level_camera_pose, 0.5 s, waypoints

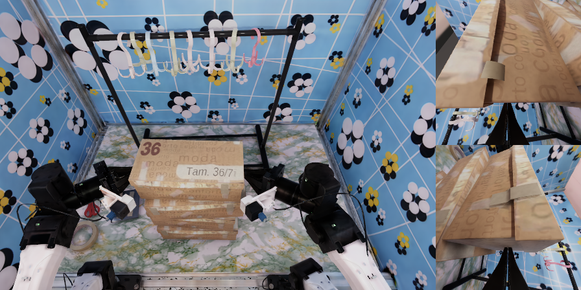R 71 519 331, -82 15 55, 0 -97 25, 0. L -225 521 342, 81 11 57, -1 98 -17, 0. Camera 879, -1 77 64, 100 1 0
R518630333418515555500403525000 L444630336581511557499598483000

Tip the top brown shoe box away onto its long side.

R513623327410511543500403524000 L448623328590507544499599485000
